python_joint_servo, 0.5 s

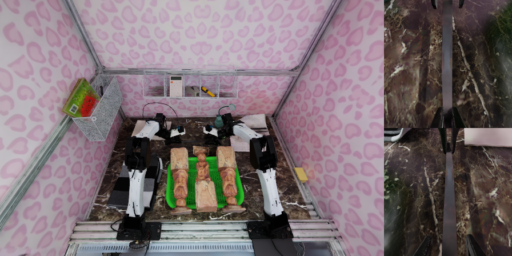R joints 15 139 112 -42 -53 -65, 476 -36 64, 0 83 -56, 100 0 0, 37. L joints -6 138 115 -59 45 80, 476 131 56, 1 -72 -69, -100 -1 0, 9. Camera -119 52 889, 65 0 -76, -1 -100 -1
right.servo_j([0.258, 2.435, 1.961, -0.735, -0.925, -1.130])
right.gripper.move(0.037)
left.servo_j([-0.102, 2.413, 2.005, -1.027, 0.793, 1.401])
left.gripper.move(0.009)

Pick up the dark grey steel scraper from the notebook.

right.servo_j([0.272, 2.433, 1.947, -0.702, -0.897, -1.095])
right.gripper.move(0.036)
left.servo_j([-0.102, 2.416, 2.007, -1.024, 0.789, 1.395])
left.gripper.move(0.000)
